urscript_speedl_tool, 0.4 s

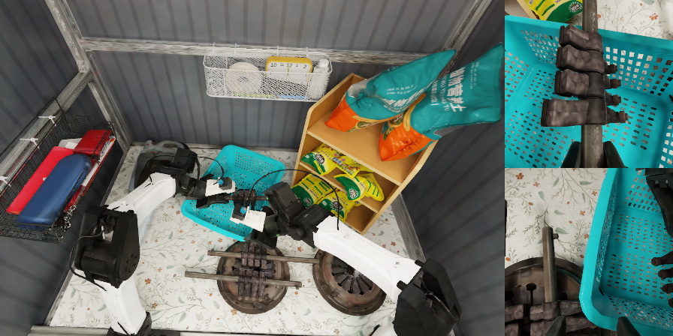R 5 707 324, -63 76 18, 21 -7 98, 39. L -76 739 459, 75 65 13, -2 22 -98, 16. Camera 871, 2 78 62, 100 -2 0

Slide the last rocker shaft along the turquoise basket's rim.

speedl(in_tool([0.044, -0.017, 0.058, -0.18, -0.11, 0.11]), a=5) # right
rq_move(143) # right
speedl(in_tool([0.000, 0.000, 0.000, 0.00, 0.00, 0.00]), a=5) # left
rq_move(255) # left
